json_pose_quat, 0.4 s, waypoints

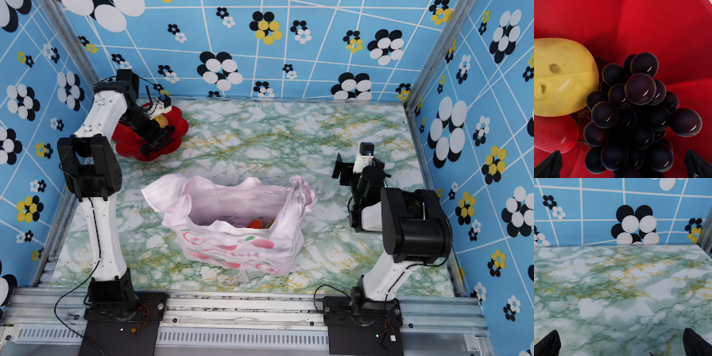R 421 -317 104, 97 -3 -24, -3 -100 0, 92. L 518 327 74, 22 -9 -97, -62 -78 -7, 92. Camera -137 -49 900, 52 0 -86, 2 -100 1
{"right": {"position": [0.421, -0.317, 0.104], "rotation": [0.008, 0.788, -0.011, 0.616], "gripper": 0.092}, "left": {"position": [0.518, 0.327, 0.074], "rotation": [0.005, 0.936, -0.332, 0.121], "gripper": 0.092}}

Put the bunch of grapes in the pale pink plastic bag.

{"left": {"position": [0.525, 0.322, 0.047], "rotation": [0.004, 0.938, -0.325, 0.123]}}
